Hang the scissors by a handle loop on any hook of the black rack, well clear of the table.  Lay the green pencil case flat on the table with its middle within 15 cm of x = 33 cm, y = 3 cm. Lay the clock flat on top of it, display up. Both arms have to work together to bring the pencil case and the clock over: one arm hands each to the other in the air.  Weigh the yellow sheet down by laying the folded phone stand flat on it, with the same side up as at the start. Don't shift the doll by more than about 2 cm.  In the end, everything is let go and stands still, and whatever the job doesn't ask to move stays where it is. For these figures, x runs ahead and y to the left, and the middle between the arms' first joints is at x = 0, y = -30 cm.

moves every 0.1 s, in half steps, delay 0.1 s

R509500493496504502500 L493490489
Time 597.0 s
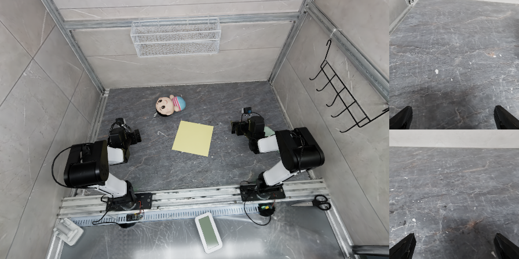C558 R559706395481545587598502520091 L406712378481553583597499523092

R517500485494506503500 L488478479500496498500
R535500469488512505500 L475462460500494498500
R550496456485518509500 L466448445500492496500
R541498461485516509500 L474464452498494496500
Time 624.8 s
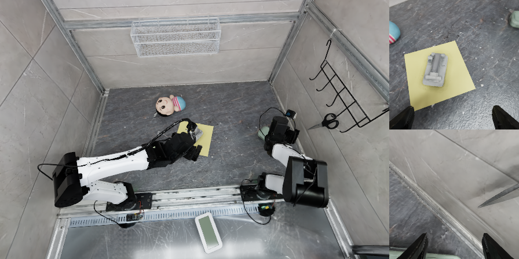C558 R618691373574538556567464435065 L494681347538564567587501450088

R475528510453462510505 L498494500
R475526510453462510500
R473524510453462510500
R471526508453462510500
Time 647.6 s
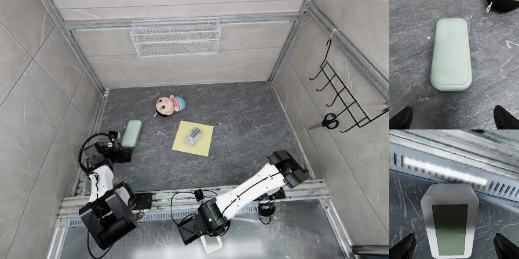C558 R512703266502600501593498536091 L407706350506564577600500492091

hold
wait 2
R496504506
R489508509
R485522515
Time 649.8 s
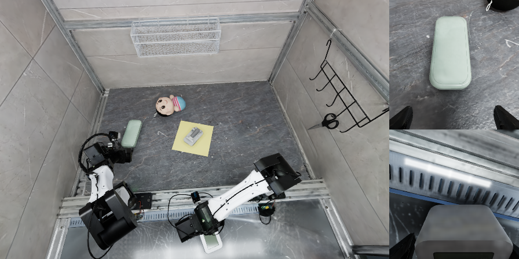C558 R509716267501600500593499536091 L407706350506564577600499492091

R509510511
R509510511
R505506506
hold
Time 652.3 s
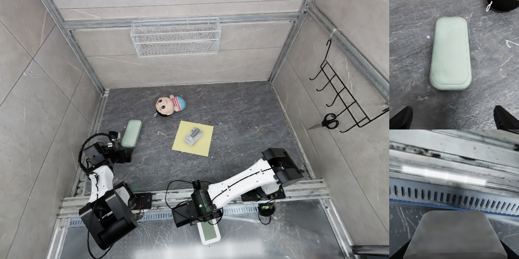C558 R509705276506600502596494527074 L407706350506564577600500492091

R504448577500518500490
R499452582500518502490
R499458580500516502490
R499460580500514504490
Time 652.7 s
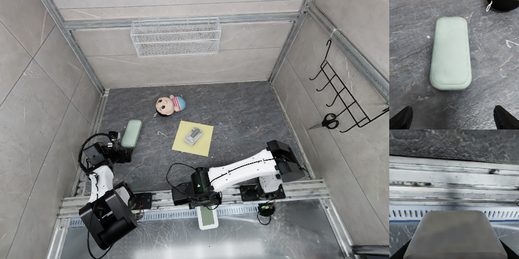C558 R509701290509600501599491514074 L407706350506564577600500492091

R497464582500514504490
R497464582500514506490
R497464582502512506490 L514496503498502498500
R497464582502512506490 L530494504498506498500
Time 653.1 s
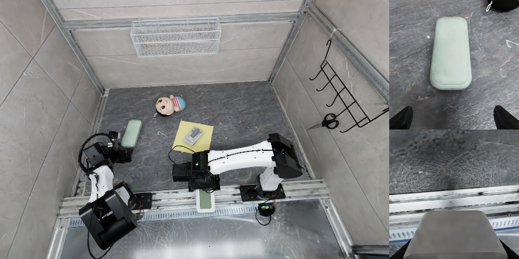C558 R510700304510599499599490502074 L407706350506564577600500493091

R495464582502512506490 L553486508496510498500
R497466584502514504490 L572486506494512498500
R499470584504514502490 L580486503490512495500
R501474584504514500490 L578490500488508495500
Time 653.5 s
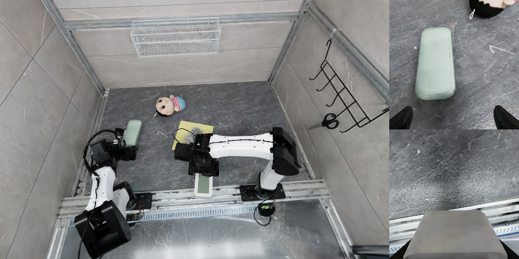C558 R509697318508600498599492491074 L418701354514562577598501481091

R501478584502514498490 L574492498486506495500
R501478584502514500490 L573494496486504497500
R503478587502514500490 L571492496488502497500
R503478585504514500490 L569488496490502497500
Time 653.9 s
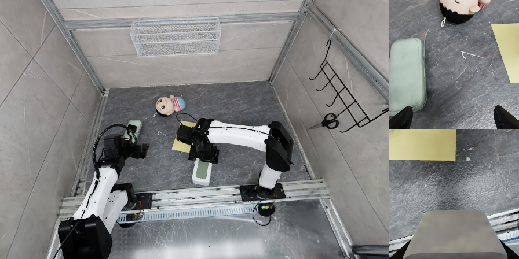C558 R510696333508600497598492480074 L433698355523564574596499471091

R505478585504514500490 L567488495490500499500
R505480585504514500490 L564486497490500499500
R507480585504514500490 L566488497492500501500
R507480585504514502490 L564490497492500501500
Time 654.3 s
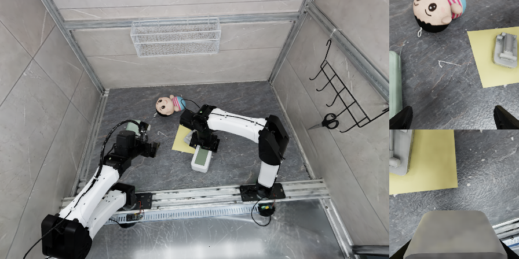C558 R510695347507600497595493470074 L447693355529564571593497464091

R507482585504514502490 L564492497494500503500
R507482585504514502490 L562488499496500504500
R507484585504514502490 L564482499498500502500
R507484585504514504490 L566482499498498502500
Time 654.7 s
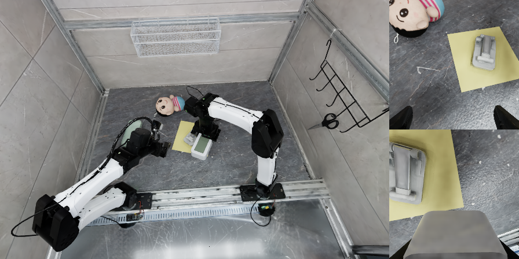C558 R512695361505600497592495461074 L461690354534566567591497458091

R507484583504514504490 L568482500500498502500
R507484581504514504490 L568484500500498504500
R505484565502512504490 L566484499502498504500
R502484546502508502490 L568482502504498504500
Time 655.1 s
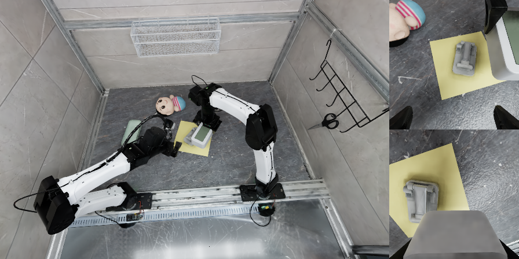C558 R513695375503600498588497452074 L475687352537566566588497453091

R500484522 L568482500504498502500
R498484506 L562484501504498502500
R498484500 L544488504504496502500
R496484500 L536490505504496502500
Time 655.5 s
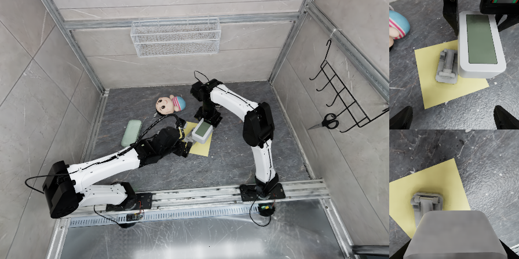C558 R514695378503600498586496450074 L486683351539565565587498451091

R496484500 L530494502504496504500
R494484502 L530496500504496504500
R494486502 L524498502504496504500
R496490500 L518500503502496504500
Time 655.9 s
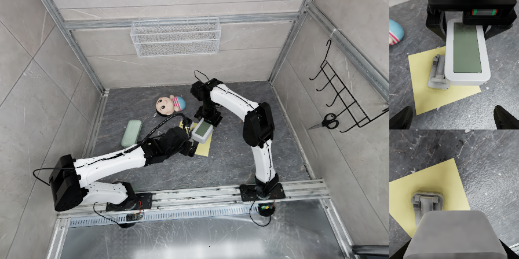C558 R514693379502600499587497450074 L492681351539564566587498450091

R498496498 L510502503
L510504503
L510506501502498506500
L512506499502498506500
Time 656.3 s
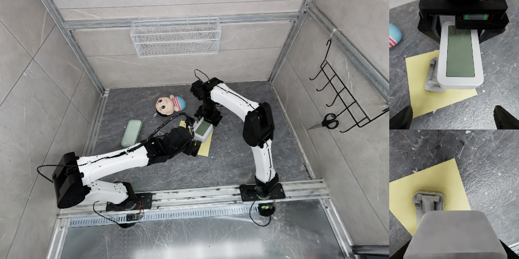C558 R514693378502600498587497450074 L495680351540564566587498450091

L512504499502498506500
L506506500502498506500
L500508502502498506500
L496512502502498506500
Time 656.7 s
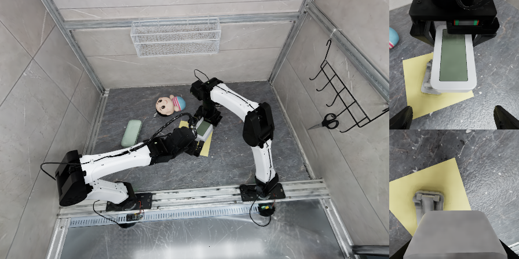C558 R514693378502600498587497450074 L497680351540563566586498450091

L494512502502498506500
L494512502502498506500
L494512502502498506500
L496512500500498506500
L496512500
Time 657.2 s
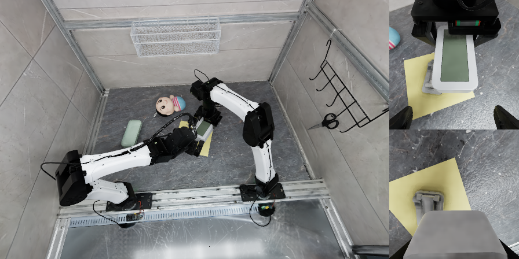C558 R514693378502600498587497450074 L497680351539563567587499450091

L498510500
L496506498
L496504498
L498504498
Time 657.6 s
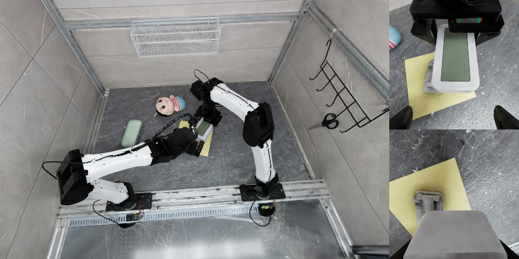C558 R514693378502600498587497450074 L497680351538564567587500451091

L498504498
L498504498
L498504498
L498502498
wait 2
L504504504
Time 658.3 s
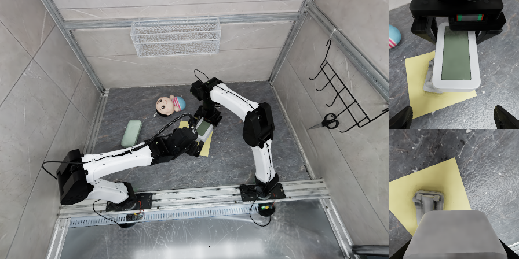C558 R514693378502600498587497450074 L496681351537564567587500451091

L509508511
L520518524
L529524536
L536524545504500494500
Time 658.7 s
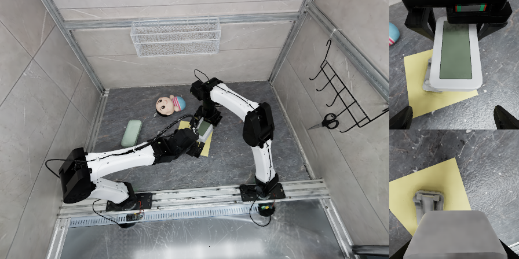C558 R514693378502600498587497450074 L498686352535567565587503451091

L536514549505502490500
L534502547507502489500
L529488536507504487500
L529486533507504487500
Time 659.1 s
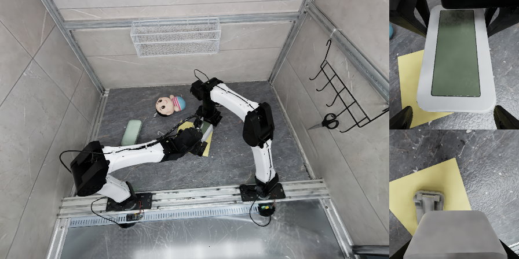C558 R514693378502600499587497450074 L500692357533568565588503452091

L528484530507504489500
L526488530507502491500
L524490528505502490500
L524488528505504490500
